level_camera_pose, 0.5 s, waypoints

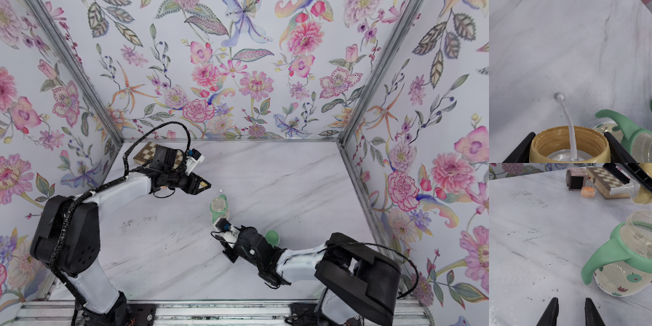R -80 725 289, -73 42 54, 58 -6 81, 23. L -157 684 473, 66 67 34, 68 -34 -65, 60. Camera 798, 0 77 64, 100 0 0
R480681322427542554558494581023 L461671368566567534568466435060

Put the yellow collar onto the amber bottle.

R479680322463528588591494541023 L463657363563575521577443472049
